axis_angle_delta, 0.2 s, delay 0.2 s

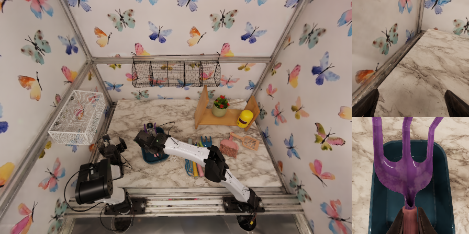R 303 172 134, 58 16 -80, 26 -97 -1, 19. L 325 425 101, 85 43 -30, 45 -89 2, 93. Camera -110 51 902, 62 -1 -79, -1 -100 0

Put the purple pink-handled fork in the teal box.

right position: 0.1 1.9 -4.2; rotation: -0.54 0.79 0.29 4.2; gripper: 0.0
left position: 0.0 0.0 0.0; rotation: -0.80 -0.59 0.10 0.1
